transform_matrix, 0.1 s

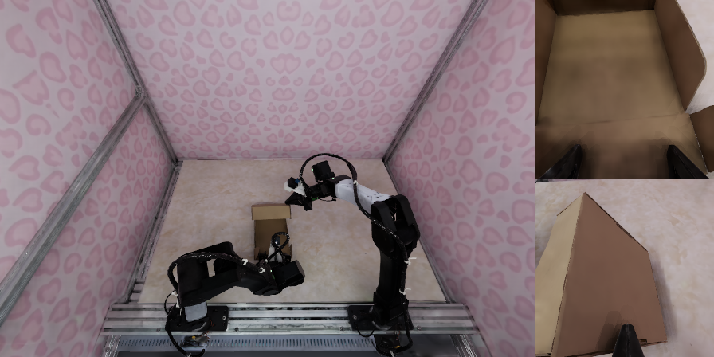R 392 -15 125, 0 83 -56, 100 -2 -3, 0. L 215 42 15, 76 -5 -64, -6 -100 1, 70. Camera -113 73 892, 63 0 -77, 0 -100 0
right matrix: 0.032 0.999 0.003 0.392 0.557 -0.020 0.831 -0.015 0.830 -0.025 -0.557 0.125; gripper: 0.000
left matrix: 0.643 -0.055 0.764 0.215 -0.031 -0.998 -0.047 0.042 0.765 0.007 -0.644 0.015; gripper: 0.070

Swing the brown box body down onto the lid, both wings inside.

right matrix: 0.019 1.000 -0.002 0.384 0.556 -0.009 0.831 -0.014 0.831 -0.017 -0.556 0.126
left matrix: 0.670 -0.065 0.740 0.209 -0.047 -0.998 -0.045 0.044 0.741 -0.005 -0.671 0.007
